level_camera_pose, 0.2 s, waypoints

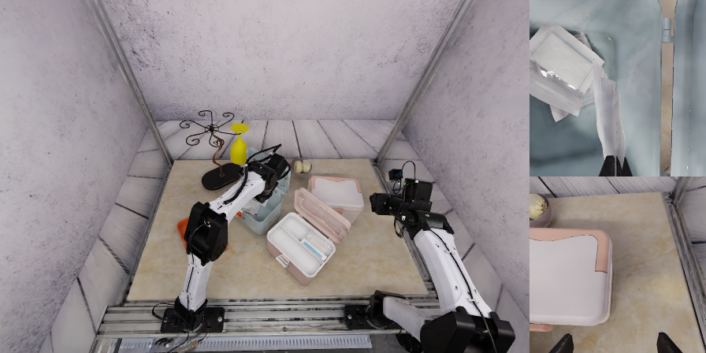R 420 655 457, 4 65 76, 100 0 -5, 61. L -5 741 546, -9 90 43, 61 -29 73, 1. Camera 900, 1 76 65, 100 -1 0
R605664364504565576600500495061 L499685387491590543561471573001

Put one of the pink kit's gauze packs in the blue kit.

R605664364504565576600500495062 L500691387494588547560465572000
